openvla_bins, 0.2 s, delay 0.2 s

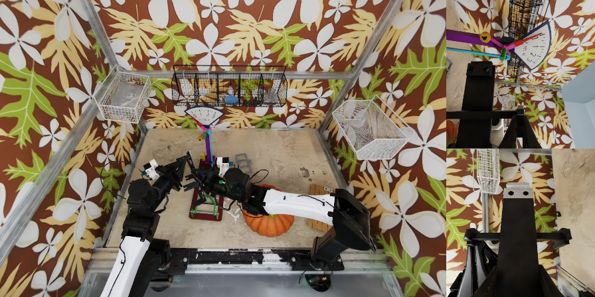R -102 100 689, -87 -27 42, 15 67 73, 39. L -145 48 668, 48 -69 54, -14 -67 -73, 6. Camera 881, 0 -63 -78

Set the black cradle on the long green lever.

128 128 128 128 128 128 0 128 127 127 129 128 128 55
